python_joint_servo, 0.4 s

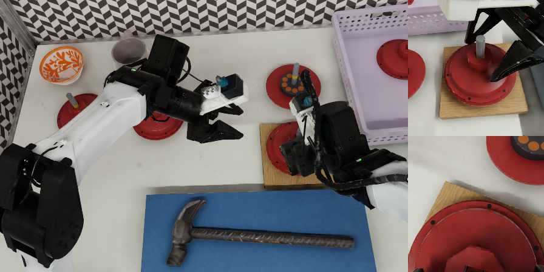R joints 26 96 53 -4 -1 0, 386 -111 78, 59 31 -74, 45 -89 0, 76. L joints -21 116 92 -40 49 56, 391 21 148, 0 -81 -59, -100 -1 1, 51. Camera -3 -6 847, 46 11 -88, 6 -99 -10
right.servo_j([0.457, 1.670, 0.919, -0.070, -0.014, -0.006])
right.gripper.move(0.076)
left.servo_j([-0.372, 2.024, 1.612, -0.691, 0.852, 0.977])
left.gripper.move(0.051)

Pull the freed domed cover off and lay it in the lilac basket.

right.servo_j([0.459, 1.690, 0.955, -0.058, -0.017, -0.013])
